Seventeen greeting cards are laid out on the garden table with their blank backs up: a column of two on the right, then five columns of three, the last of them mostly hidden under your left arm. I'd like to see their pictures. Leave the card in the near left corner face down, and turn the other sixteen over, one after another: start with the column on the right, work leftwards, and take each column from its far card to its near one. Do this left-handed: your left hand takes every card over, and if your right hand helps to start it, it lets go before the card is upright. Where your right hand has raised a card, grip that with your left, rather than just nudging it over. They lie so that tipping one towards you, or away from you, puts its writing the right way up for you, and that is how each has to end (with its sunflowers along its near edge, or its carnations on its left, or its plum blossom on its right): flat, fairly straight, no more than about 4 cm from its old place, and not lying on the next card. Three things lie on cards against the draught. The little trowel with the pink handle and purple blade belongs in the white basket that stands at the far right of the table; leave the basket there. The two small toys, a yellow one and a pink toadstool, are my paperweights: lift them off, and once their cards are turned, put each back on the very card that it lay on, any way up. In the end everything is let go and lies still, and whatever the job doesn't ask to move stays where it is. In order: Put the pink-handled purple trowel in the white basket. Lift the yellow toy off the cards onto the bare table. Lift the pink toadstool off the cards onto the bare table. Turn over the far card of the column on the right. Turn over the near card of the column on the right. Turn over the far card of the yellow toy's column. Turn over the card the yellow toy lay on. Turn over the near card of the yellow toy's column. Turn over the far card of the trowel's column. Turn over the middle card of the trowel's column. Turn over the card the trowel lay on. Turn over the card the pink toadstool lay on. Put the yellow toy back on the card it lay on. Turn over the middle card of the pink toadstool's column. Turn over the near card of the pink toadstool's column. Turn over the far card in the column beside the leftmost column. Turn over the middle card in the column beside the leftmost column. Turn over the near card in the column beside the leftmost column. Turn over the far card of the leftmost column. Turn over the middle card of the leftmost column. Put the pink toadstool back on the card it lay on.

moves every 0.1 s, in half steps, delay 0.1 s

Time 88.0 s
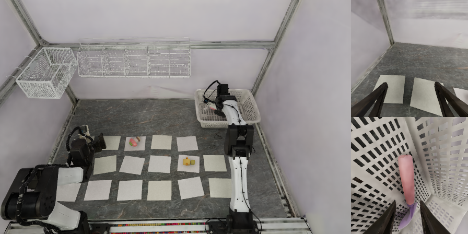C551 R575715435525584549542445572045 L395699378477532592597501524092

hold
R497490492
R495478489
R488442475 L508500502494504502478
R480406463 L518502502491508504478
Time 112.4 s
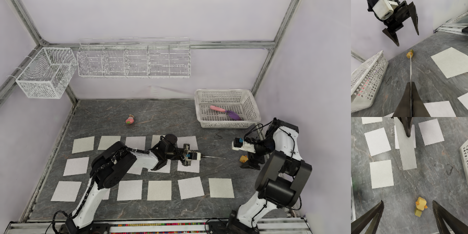C551 R577697345453588508516499599091 L536703353598521501493540409002

R518526437492506481500 L529472500332454520499
R518528437492506481500 L527474501334450519499
R518528437493506483500 L527474501337444519499
R519526439492506484500 L526476502338440521499
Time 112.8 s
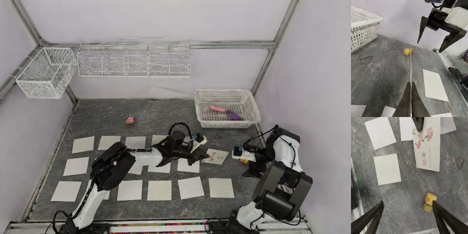C551 R578699337460591508518499598091 L541703353595532501514461409002

R519526439490506482500 L524482500345438521499
R518526437490506482500 L524490500350438522499
R503530437492502484500 L518524498376446521499
R492530442492498484500 L512556497401456519499
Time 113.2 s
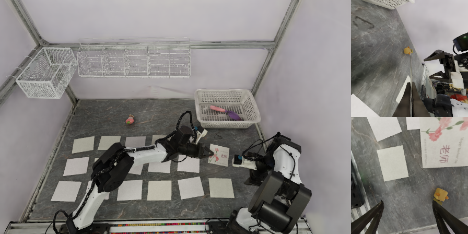C551 R580702329467594508521499598091 L545699354592540501537415464002

R457536454492486488500 L504586495435470518499
R432542467493476490500 L501596497461482514499
R421552476494474495500 L502566499481490508499
R431558484494480495500 L504536499492494503499
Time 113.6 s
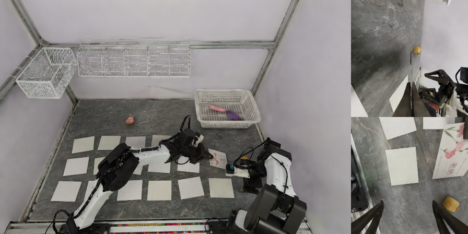C551 R571706323471596504509498600091 L546710353588547499547412500002

R463554491495492496500 L504514499
R485546496497500495500 L506506501
R502540499497506495500 L504508499503498501540
R505540497495508496500 L503510498503498501540
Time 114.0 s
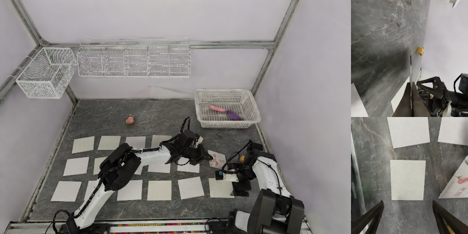C551 R563713322472596501500498600091 L546712353588547499547412503008

R504536492493506497500 L502510499503498501530
R505532489493506497500 L503510498503500501506
R505522489493504497500 L503510498
R504518488493504497500 L502508499
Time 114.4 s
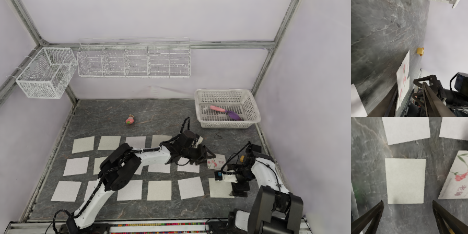C551 R564716323472596503501497600091 L546713353588547500547412503045

R503516486492504498500 L502506499
R502514484492504498500
R503514483492504498500
R502514482492504498500
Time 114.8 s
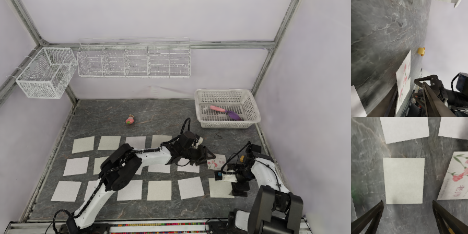C551 R564717324473596503501497600091 L546713353588548500548412503045

R502512484492504498500
R503508491494504499500
R502504496
hold
